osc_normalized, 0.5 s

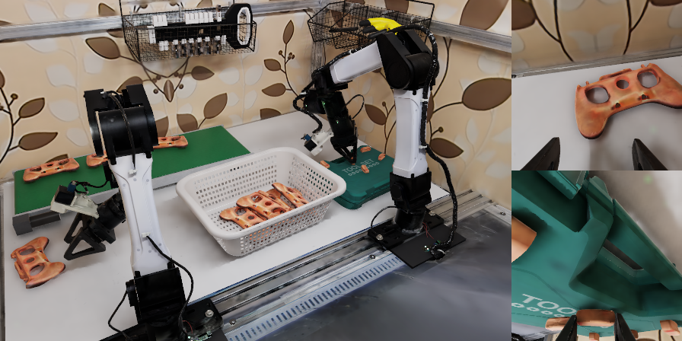R 251 -338 75, -27 -28 -92, 74 -68 -1, 30. L 284 415 54, 4 87 -49, 99 -10 -9, 58. Camera -474 383 634, 74 -42 -52, -49 -87 -1

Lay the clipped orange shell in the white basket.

[0.000, 0.000, 0.000, 0.000, 0.000, 0.000, 1.00, -0.001, 0.010, -0.048, 0.021, -0.047, 0.067, -0.26]
